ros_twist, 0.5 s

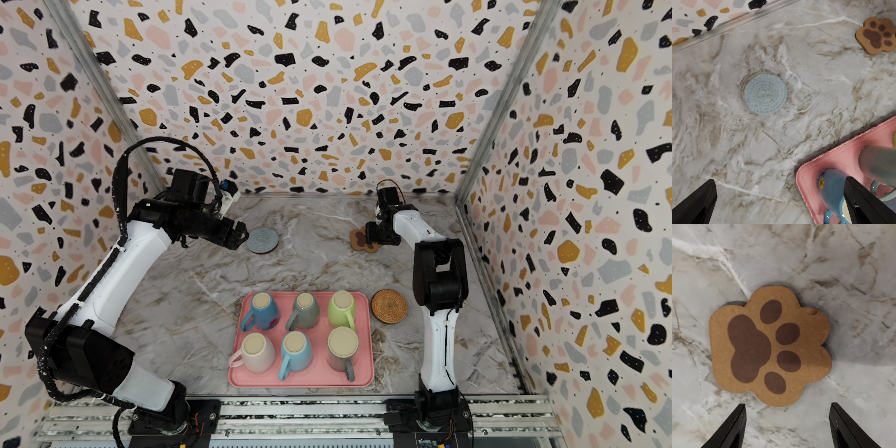R 502 -222 56, 37 12 -92, 3 -99 -11, 60. L 374 198 258, 52 -25 -82, -43 -90 1, 91. Camera -137 -56 886, 65 -2 -76, -1 -100 2

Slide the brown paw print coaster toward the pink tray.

right_twist: {linear: {x: 0.107, y: 0.040, z: -0.027}, angular: {x: -0.10, y: -0.24, z: -0.02}}
right_gripper: {position: 0.062}
left_twist: {linear: {x: 0.000, y: 0.000, z: 0.000}, angular: {x: 0.00, y: 0.00, z: 0.00}}
left_gripper: {position: 0.092}
